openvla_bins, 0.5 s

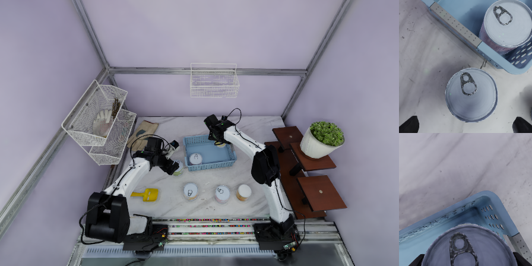R 130 26 979, 21 12 97, 95 21 -23, 74. L -151 155 868, 34 24 91, 75 52 -42, 88. Camera 892, 1 -63 -77

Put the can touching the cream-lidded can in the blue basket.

131 154 154 128 129 127 174 128 128 128 128 129 129 255
